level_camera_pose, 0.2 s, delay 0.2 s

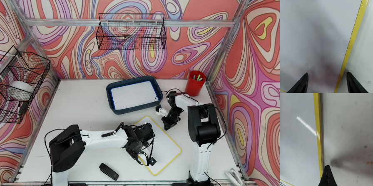R 153 861 460, -24 95 -19, 74 31 60, 0. L -4 857 329, 17 97 16, -69 23 -68, 63. Camera 883, 0 76 65, 100 0 0
R538715365476595481574531560000 L499714332517597516431523432063

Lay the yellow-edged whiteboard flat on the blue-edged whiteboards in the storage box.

R538720365476595480574531559000 L498719332516597516431522432064
